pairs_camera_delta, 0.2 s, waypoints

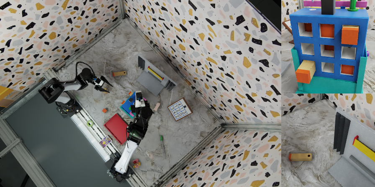R -10 14 1126, -11 -79 60, 99 -12 2, 10. L -212 -33 1356, 87 49 -4, -49 86 -14, 43. Camera 1508, 0 -16 -99

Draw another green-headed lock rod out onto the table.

R: position x=+5 y=+11 z=-6 rotation rx=-0.4 ry=+0.1 rz=-0.9 grip=-10 | L: position x=+0 y=+0 z=+0 grip=+1
